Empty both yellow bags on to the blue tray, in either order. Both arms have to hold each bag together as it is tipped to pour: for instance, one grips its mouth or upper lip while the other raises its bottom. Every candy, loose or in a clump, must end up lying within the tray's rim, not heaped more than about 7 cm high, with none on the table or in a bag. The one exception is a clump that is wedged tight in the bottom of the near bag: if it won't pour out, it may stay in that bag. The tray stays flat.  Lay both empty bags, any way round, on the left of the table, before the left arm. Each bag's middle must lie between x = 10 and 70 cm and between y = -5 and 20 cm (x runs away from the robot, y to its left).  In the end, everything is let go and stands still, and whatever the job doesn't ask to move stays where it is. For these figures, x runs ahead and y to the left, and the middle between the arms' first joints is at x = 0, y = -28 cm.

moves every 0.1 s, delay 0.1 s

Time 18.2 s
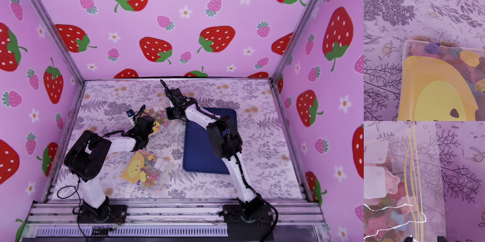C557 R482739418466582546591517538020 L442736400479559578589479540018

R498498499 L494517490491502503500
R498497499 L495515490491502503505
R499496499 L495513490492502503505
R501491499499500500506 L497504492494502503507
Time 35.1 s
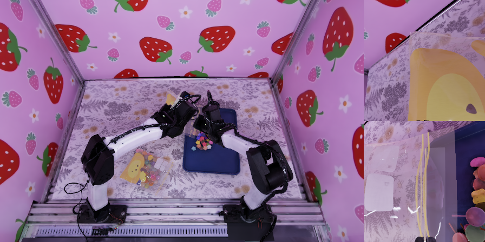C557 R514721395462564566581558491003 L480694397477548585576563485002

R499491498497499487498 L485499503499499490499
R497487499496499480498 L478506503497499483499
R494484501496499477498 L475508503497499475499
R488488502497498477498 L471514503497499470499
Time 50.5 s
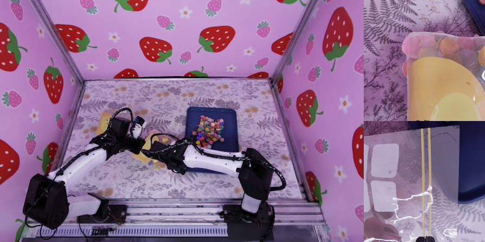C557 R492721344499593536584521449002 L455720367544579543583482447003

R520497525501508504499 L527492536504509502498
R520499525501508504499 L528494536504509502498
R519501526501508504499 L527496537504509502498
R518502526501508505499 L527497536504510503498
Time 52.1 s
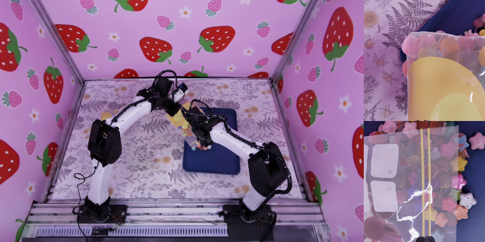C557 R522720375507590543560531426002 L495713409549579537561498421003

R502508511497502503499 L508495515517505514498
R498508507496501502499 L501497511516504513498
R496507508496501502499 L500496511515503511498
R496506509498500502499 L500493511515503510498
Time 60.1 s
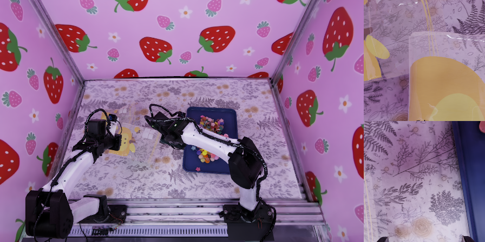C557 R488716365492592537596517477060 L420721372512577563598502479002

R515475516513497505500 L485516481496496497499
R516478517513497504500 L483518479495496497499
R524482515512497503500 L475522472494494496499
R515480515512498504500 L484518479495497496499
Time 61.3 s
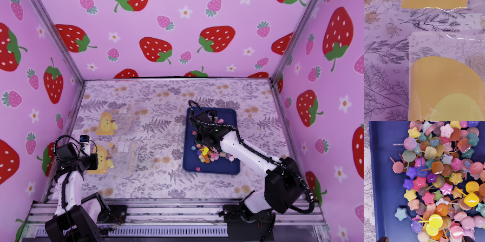C557 R525714368500587549599508485060 L393732353497578562600503501002

R523482518512493504500 L500523499499505495499
R523482519513493504500 L503519501500505495499
R524482519513493504500 L505516503500504495499
R524483519513492503500 L506514503500504496499
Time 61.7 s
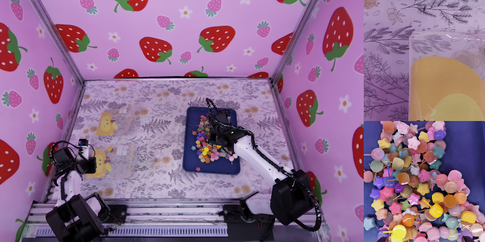C557 R539715369502586552599506487060 L391737352499579562600502499002

R524482520513492503500 L505513501499503496515
R524481521514491503500 L505511501498503497515
R524481521515491502500 L506509500498502496512
R525481522515491502500 L508506500498502495505
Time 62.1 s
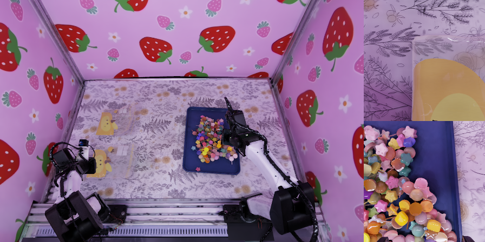C557 R552716369503585553599504489060 L390738353499578563600503498015

R526481524516490501500 L509504499497501494505
R526481525516491500500 L509502499497501494500
R527481525517490499500 L508493499497501494509
R528480525518489499500 L507485499497501494508
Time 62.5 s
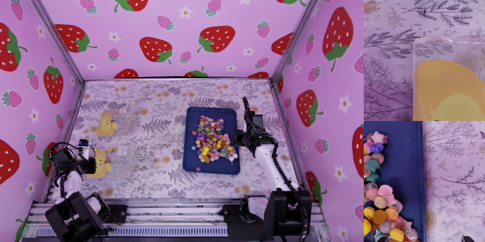C557 R567718370504583556600501491060 L390738353499577563600504497022

R519478525517490499500 L507485500497501494505
R512478525517490499500 L503478501497501494500
R508479525516490499500 L502475499495501492500
R505481523515492500500 L502478499495501492500
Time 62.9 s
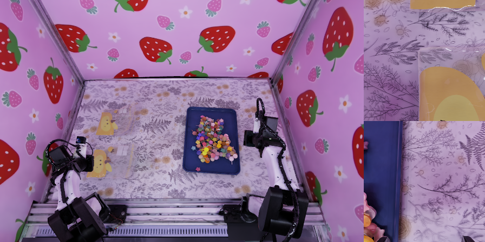C557 R576718371503580560600500495060 L389731353498577564600505497028

R503481522513494500500 L501479500496502492533
R496481521512495500500 L502487499495502491533
R494481521511496501500 L501489500495502491518
R495481520511496501500 L501490502496502492500
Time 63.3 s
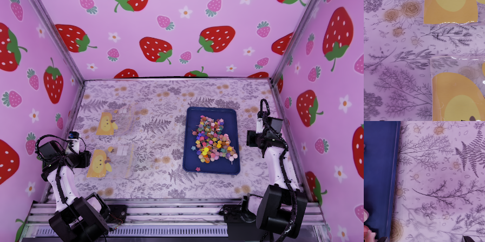C557 R579718372503578562600498498060 L385722354497577564600506498060

R495481519511497502500 L504495502496503492500
R496482518510497501500 L504498501496502491500
R497485514508498501500 L503499502496502491500
R498488511506499500500 L502499503497502492500
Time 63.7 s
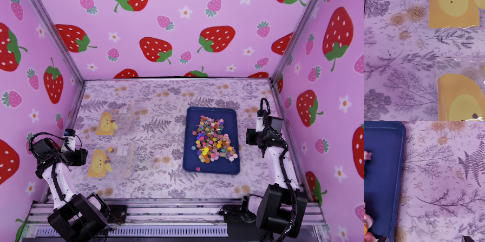C557 R578716374500575566600500500060 L383718354497577563600505498060

R499490507504500500500 L502498504497502492500
R500493505 L502498505498502492500
R501495503 L502497505498502492500
R501497501 L503499504498502492500
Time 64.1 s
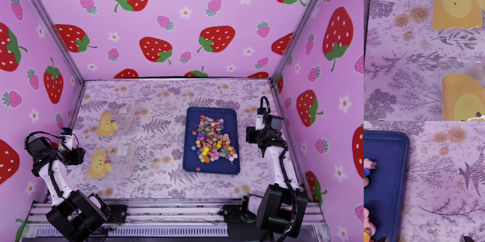C557 R578714376499572569600499501060 L381716354498578563600505497060

L506501504498502492500
L507504503498502492500
R500501499 L508504503498501492500
R500502499 L508504504498501492500
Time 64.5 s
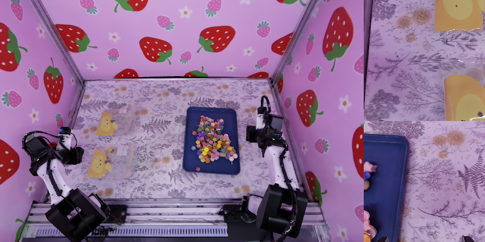C557 R578713377500572570600500501060 L380715354498578563600505497060

R501502499 L508504504498501492500
R501502498 L506503503498501493500
R501502498 L504501502499500495500
R501501499 L504500501
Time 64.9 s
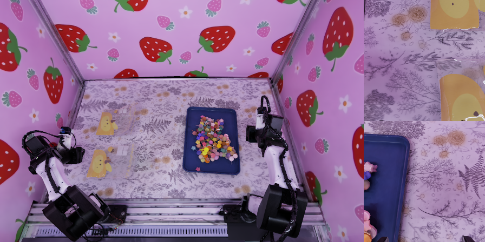C557 R578713377499572570600500501060 L381716355502579562600500496060

R501501499 L503500501
R501501499
R501501499
hold
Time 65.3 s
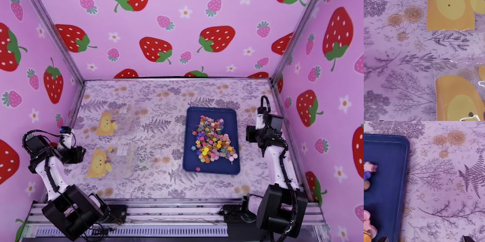C557 R578713377499572570600500501060 L382716355504579561600498496060

hold
hold
hold
hold
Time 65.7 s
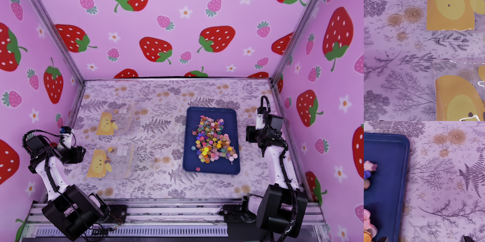C557 R577713377499572569600500501060 L382716355504579561600498497060

hold
hold
hold
hold
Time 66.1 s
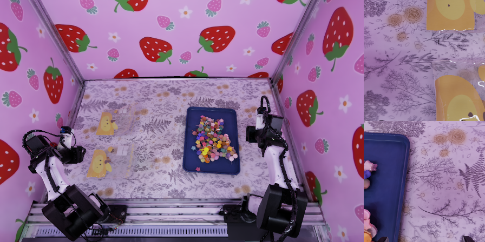C557 R577714377499572569600500501060 L382716355504579561600498496060

hold
hold
hold
hold
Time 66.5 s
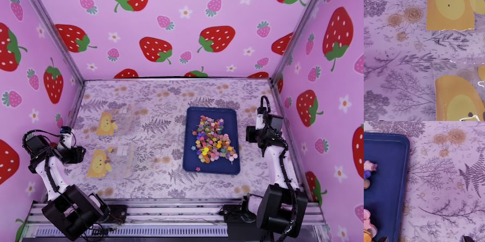C557 R577714377499572569600500501060 L382716355504579561600498496060

done
